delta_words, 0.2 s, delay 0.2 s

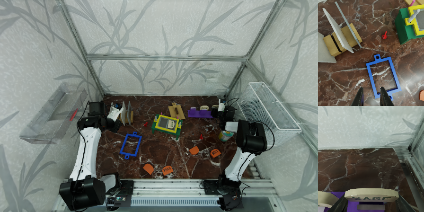R 453 786 632, 4 38 92, 100 0 -4, 63. L -232 654 405, 25 82 51, 90 0 -44, 22. Camera 886, 1 77 64, 100 -1 0

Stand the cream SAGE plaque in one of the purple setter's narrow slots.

R left 1 down 1 near 4 tipnear 1 close 40 L right 0 tipaway 0 open 1
